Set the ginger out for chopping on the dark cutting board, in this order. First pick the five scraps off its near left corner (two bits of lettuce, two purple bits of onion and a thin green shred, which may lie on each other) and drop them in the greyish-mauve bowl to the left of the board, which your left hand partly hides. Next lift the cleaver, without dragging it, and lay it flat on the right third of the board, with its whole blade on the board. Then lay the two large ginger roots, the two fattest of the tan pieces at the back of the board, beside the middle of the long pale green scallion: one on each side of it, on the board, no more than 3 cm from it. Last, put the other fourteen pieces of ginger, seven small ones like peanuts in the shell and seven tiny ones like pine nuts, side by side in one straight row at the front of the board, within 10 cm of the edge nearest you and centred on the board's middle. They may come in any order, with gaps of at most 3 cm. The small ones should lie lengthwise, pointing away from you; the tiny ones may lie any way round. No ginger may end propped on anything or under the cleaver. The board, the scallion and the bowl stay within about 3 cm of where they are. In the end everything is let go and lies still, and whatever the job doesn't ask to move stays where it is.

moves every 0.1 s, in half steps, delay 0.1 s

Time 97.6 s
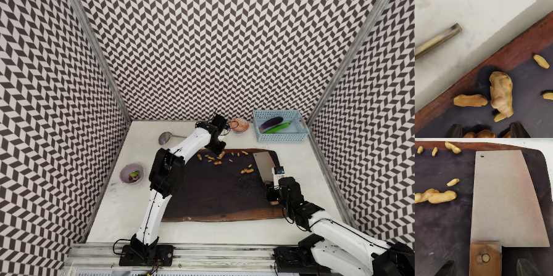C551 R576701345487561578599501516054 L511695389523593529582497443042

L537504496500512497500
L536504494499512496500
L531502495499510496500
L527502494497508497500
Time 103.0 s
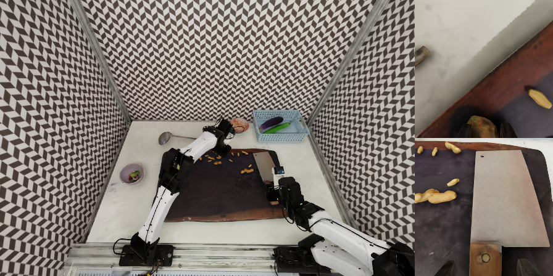C551 R576701345487561578599501516054 L519707392527592528578496437025

L499498499
L501498499
L499488499
L500478497
L500454497
L499428499
L503430503
L505446506
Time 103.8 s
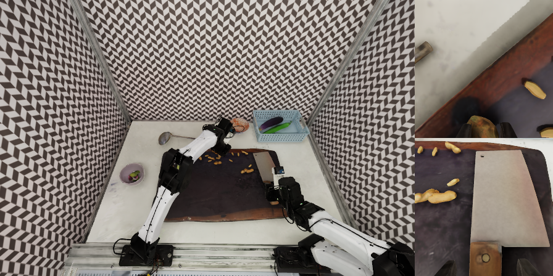C551 R576701345487561578599501516054 L519703392526593526578496437025

L501472499
L501480499
L504478504
L505476506
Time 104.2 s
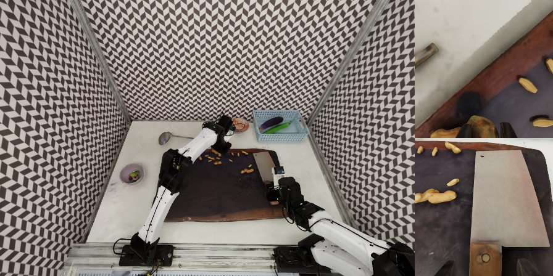C551 R576701345487561578599501516054 L518700391526593526578496437025

L505480509
L504486504
L503490503
L501492501
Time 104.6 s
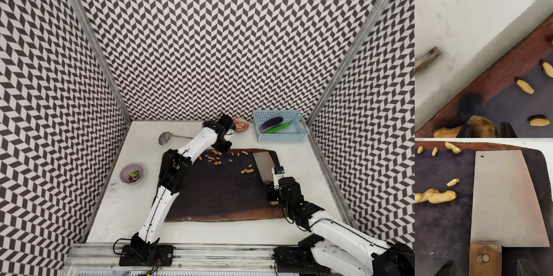C551 R576701345487561578599501516054 L519699392526593527578496437025

L501492501
L501492501
L501492501
L500494503
L500494503
L500494503
L501494501
L500494503
L500494503
L501494501
L501494501
L501494501
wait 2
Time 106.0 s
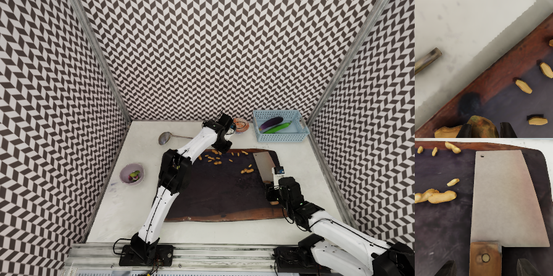C551 R576701345487561578599501516054 L519698392527592527578496437025

hold
hold
R496494507491504505473 L480492491499488501490
R491488514480510511473 L461486482499476501490
R485484522473514515485 L436484467496470501490
